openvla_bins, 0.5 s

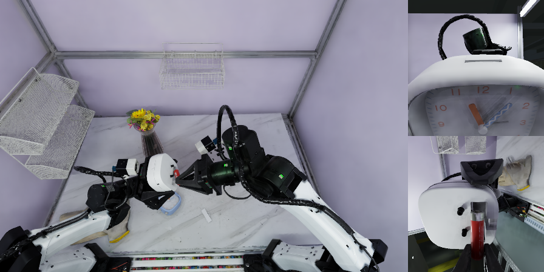R -55 115 543, -92 25 29, 39 59 71, 13. L -88 109 570, 90 -29 -34, 1 78 -63, 90. Camera 889, 1 -63 -78

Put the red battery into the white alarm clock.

126 126 130 128 128 128 0 128 128 127 129 128 127 131
